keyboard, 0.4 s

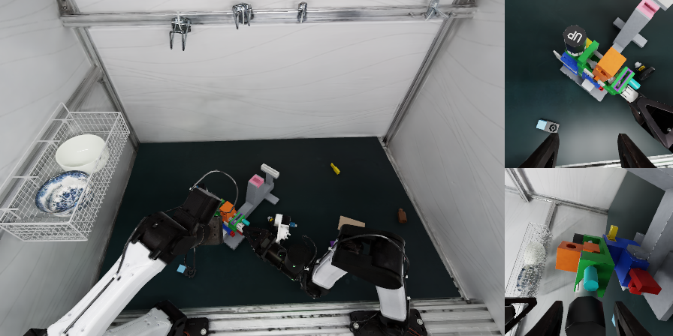R -18 752 371, -77 -1 63, 12 98 17, 49. L -123 651 334, 9 84 53, 99 -10 -1, 59. Camera 875, 0 77 64, 100 1 0

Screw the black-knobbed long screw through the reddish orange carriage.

R> d2 f1 s1 L> x1
